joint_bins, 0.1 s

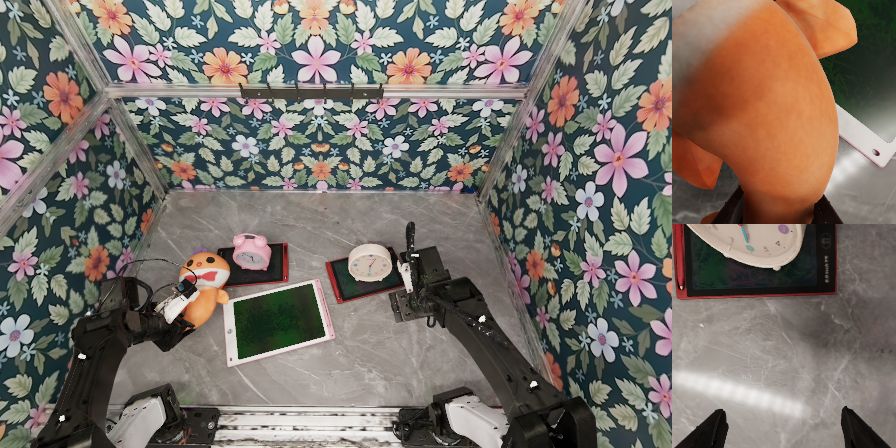R joints 16 63 47 -49 0 1, 243 -238 134, 39 11 -91, 26 -97 0, 72. L joints 21 52 34 -51 24 52, 202 306 104, 43 -27 -86, -59 -81 -4, 38. Camera -131 -67 898, 63 1 -78, 1 -100 0

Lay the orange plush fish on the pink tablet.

128 128 128 128 128 128 198 88 117 120 138 117 97 95
